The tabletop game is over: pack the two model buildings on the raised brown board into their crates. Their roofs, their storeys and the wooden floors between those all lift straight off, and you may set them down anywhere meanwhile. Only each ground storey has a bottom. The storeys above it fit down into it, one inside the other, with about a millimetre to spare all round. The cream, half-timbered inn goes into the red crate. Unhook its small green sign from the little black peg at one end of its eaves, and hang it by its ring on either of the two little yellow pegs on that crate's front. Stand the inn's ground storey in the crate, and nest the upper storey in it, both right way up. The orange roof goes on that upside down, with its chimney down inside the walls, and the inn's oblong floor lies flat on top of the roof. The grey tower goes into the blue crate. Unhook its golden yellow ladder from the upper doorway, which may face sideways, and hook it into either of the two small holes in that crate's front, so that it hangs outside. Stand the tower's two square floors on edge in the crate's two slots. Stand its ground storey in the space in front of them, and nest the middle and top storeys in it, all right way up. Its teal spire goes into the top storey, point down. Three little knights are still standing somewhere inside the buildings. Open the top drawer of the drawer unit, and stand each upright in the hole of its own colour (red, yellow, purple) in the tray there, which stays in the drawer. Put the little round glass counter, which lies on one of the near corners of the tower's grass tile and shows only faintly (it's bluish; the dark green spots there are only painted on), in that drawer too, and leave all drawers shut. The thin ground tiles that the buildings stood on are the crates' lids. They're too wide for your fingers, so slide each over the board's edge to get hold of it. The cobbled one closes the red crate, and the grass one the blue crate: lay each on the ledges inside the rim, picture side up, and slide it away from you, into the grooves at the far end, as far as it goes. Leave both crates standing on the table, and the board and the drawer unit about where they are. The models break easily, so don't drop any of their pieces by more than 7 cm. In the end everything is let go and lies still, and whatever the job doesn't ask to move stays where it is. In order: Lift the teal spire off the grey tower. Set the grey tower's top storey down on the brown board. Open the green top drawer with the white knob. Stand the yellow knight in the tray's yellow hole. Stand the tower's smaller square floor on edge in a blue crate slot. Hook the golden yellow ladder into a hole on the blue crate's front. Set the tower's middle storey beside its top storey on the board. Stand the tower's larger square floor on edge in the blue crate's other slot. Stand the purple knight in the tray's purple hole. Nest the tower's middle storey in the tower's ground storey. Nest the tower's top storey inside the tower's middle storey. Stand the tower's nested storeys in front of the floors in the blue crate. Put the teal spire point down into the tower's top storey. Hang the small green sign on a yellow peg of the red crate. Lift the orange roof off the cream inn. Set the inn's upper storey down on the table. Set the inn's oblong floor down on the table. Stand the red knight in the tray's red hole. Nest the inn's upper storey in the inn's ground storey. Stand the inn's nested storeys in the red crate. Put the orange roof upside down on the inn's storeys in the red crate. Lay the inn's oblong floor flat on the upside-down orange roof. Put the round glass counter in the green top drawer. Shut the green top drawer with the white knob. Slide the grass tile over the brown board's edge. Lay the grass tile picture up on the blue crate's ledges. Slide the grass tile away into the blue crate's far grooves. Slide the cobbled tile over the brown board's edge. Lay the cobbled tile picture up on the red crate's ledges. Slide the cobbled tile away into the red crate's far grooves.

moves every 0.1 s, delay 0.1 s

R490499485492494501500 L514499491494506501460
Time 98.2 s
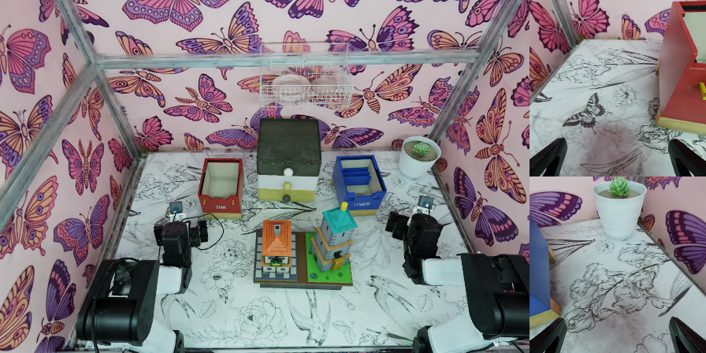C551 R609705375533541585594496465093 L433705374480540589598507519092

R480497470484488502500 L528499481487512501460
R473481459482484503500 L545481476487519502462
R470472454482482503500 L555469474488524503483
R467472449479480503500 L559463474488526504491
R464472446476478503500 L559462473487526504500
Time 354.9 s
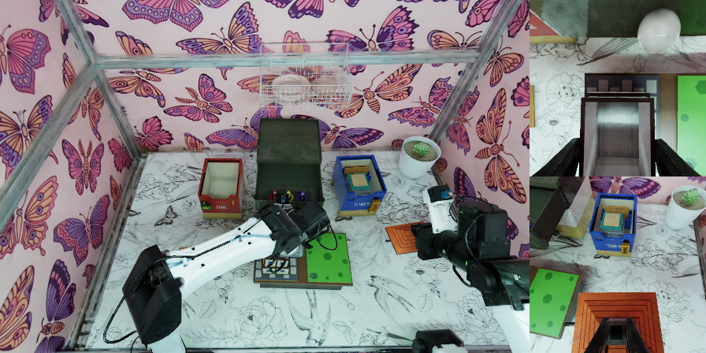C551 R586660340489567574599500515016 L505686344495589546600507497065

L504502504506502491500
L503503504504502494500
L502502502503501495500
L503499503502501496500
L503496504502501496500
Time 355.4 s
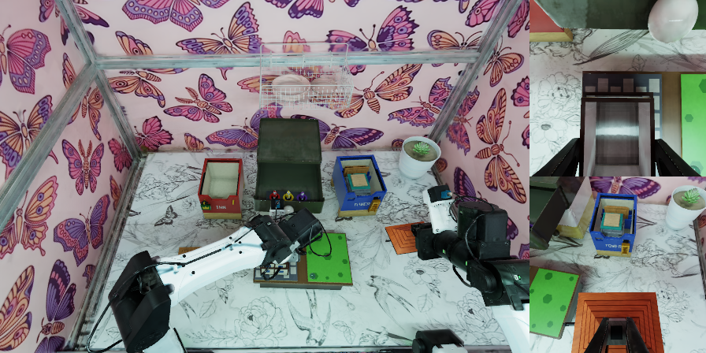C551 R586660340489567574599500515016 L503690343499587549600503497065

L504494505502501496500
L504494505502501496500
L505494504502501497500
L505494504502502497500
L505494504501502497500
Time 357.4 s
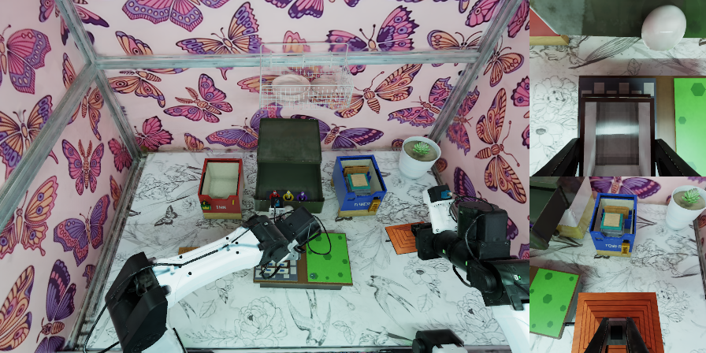C551 R586660340489567574599500515016 L505689344503586550600499496065

L498510499
L498509498
L498507498499500502517
L497506498499500502517
L497506498499500502512
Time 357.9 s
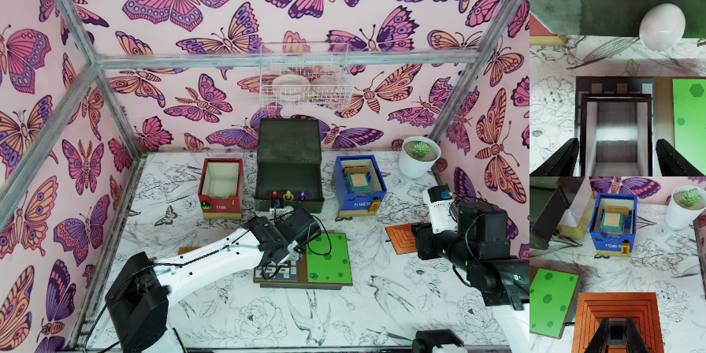C551 R586660340489567574599500515016 L505689345504586551600498496075

L497507498
L497507498
L497506498
L493497493496501504500
L489489489492503505500
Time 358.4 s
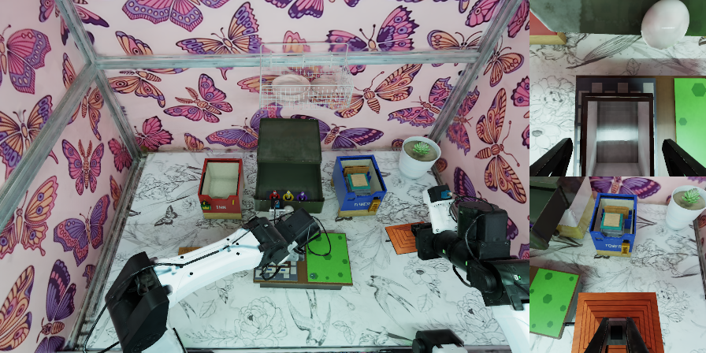C551 R586660340489567574599500515016 L505690344503586551600498496081

L480484489485503504500
L474480493479502502500
L474482500482500501460
L479486502486500501460
L489495497491501501463
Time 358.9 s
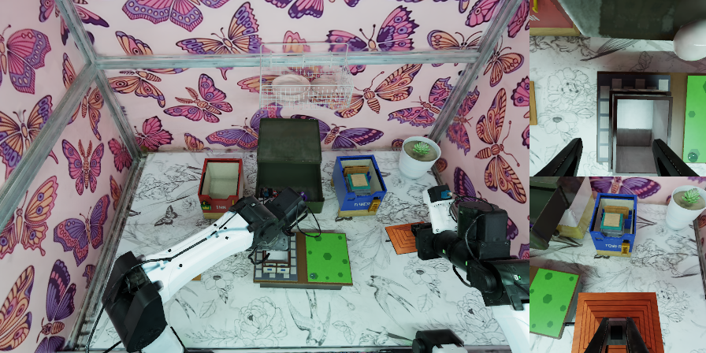C551 R586660340489567574599500515016 L497684345502593538600499498053

L495500495493502502483
L499503495495502502491
L500502497496501501500
hold
hold
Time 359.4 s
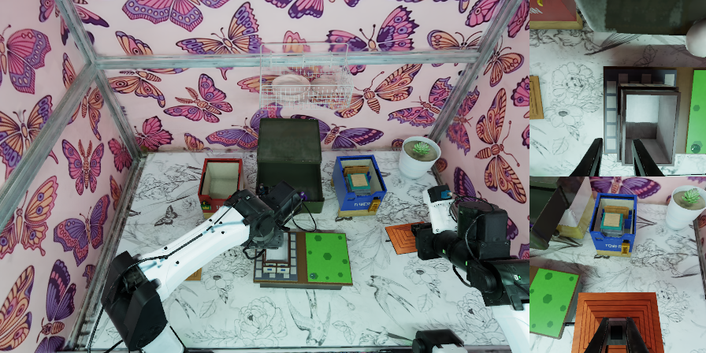C551 R586660340489567574599500515016 L495683344502595532600499497026

hold
hold
hold
hold
hold
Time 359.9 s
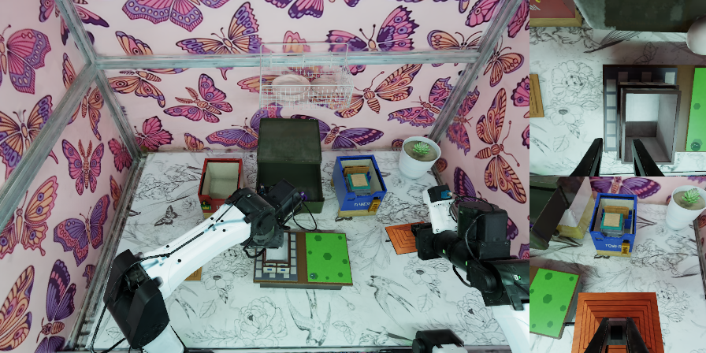C551 R586660340489567574599500515016 L495683344501595531600500497026

hold
L505510505502501499500
L510520509503501498500
L508529508
L505534505501500500500
L502528502
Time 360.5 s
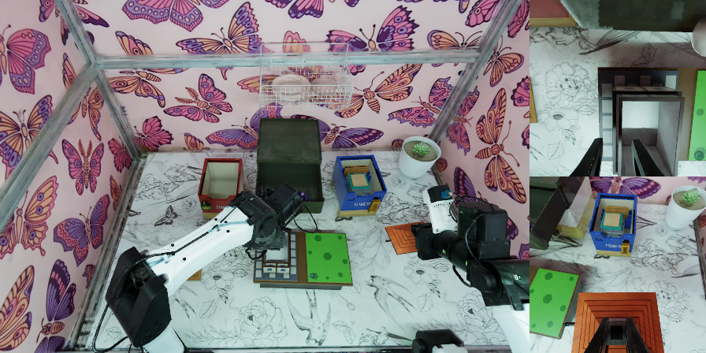C551 R586660340489567574599500515016 L497688345502595531600499496026

L500521502500500500500
L500513502
L500508502
L500506500
L500506499
